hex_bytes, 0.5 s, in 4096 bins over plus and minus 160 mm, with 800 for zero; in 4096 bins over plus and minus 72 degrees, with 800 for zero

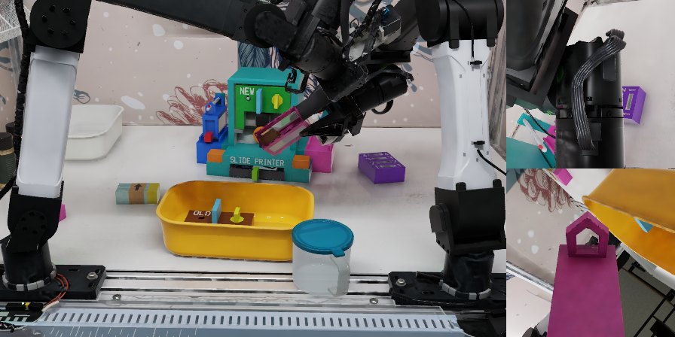R 84 302 960, -90 32 -30, 44 60 -66, 34. L 164 214 931, 56 41 72, 43 61 -67, 24. Camera 467, 0 37 93, 100 0 0

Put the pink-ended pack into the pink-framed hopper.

8038108148028017E7C3265C8C961575176D8B8013
